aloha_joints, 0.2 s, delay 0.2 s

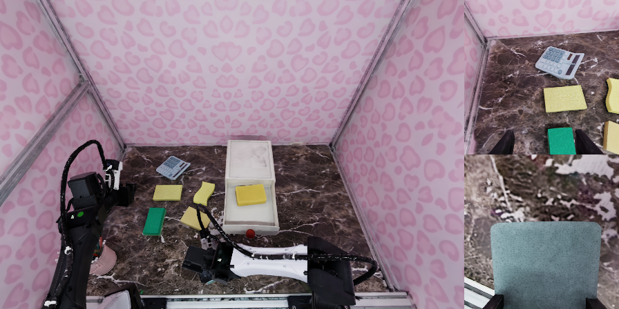R joints 77 102 71 -44 13 52, 123 53 71, 25 19 -95, 40 -91 -8, 59. L joints 17 63 55 -29 18 13, 342 351 239, 81 -7 -59, -9 -100 0, 54. Camera -78 -12 896, 65 -1 -76, -1 -100 0
[0.295, 1.096, 0.958, -0.509, 0.313, 0.220, 0.59, 1.337, 1.784, 1.233, -0.771, 0.221, 0.912, 0.63]

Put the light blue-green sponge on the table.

[0.295, 1.096, 0.958, -0.509, 0.313, 0.220, 0.59, 1.333, 1.873, 1.121, -0.559, 0.277, 0.954, 0.56]
